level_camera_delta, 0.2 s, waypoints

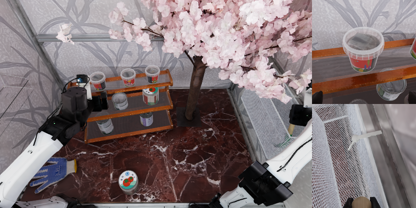R 506 518 372, 25 75 61, 96 -10 -27, 20. L -263 541 499, -2 35 94, 100 0 2, 93. Camera 887, 0 77 63, 100 0 0

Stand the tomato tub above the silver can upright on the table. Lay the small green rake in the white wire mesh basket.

R499500498500501501495 L500500500500500500501
